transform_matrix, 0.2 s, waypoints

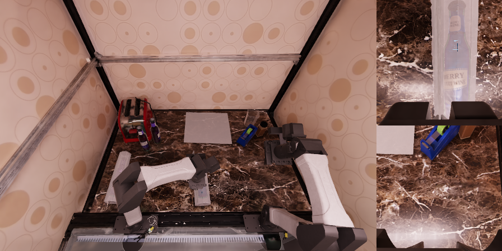R 205 -323 205, 42 -2 -91, -3 -100 1, 50. L 138 18 74, 22 -1 -98, 3 -100 1, 3. Camera -125 62 876, 64 -1 -77, -1 -100 0
right matrix: 0.907 -0.026 0.420 0.205 -0.021 -1.000 -0.018 -0.323 0.421 0.007 -0.907 0.205; gripper: 0.050
left matrix: 0.975 0.025 0.219 0.138 0.027 -1.000 -0.006 0.018 0.218 0.011 -0.976 0.074; gripper: 0.003

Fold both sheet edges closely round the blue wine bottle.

right matrix: 0.913 0.026 0.408 0.205 0.026 -1.000 0.007 -0.322 0.408 0.004 -0.913 0.199
left matrix: 0.967 0.036 0.253 0.144 0.034 -0.999 0.014 -0.005 0.253 -0.005 -0.967 0.079; gripper: 0.000
